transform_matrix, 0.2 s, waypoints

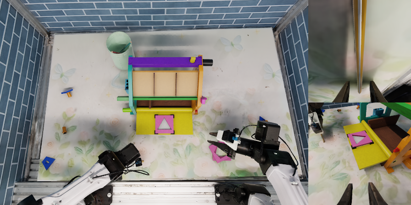R 213 -188 113, 30 83 -47, 94 -34 0, 24. L 104 215 16, -4 25 -97, -98 -18 0, 32. Camera 154 18 868, 26 2 -97, -1 -100 -2
right matrix: 0.158 0.942 0.296 0.213 0.442 -0.335 0.832 -0.188 0.883 0.000 -0.469 0.113; gripper: 0.024
left matrix: 0.170 -0.984 -0.043 0.104 -0.952 -0.176 0.251 0.215 -0.255 -0.001 -0.967 0.016; gripper: 0.032

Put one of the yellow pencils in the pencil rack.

right matrix: 0.156 0.942 0.296 0.213 0.441 -0.335 0.833 -0.188 0.884 0.001 -0.468 0.113
left gripper: 0.000
